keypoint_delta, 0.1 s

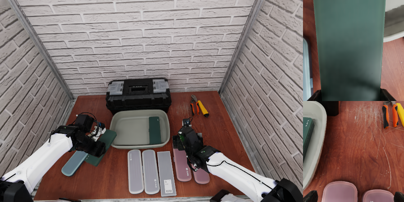R 157 702 391, 1 64 76, 100 -7 4, 88. L -294 708 328, 11 97 19, 93 -3 -37, 68. Camera 822, -2 73 68, 100 3 0

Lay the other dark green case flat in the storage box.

R464484447508547449509547443 L560498562467501539496496491
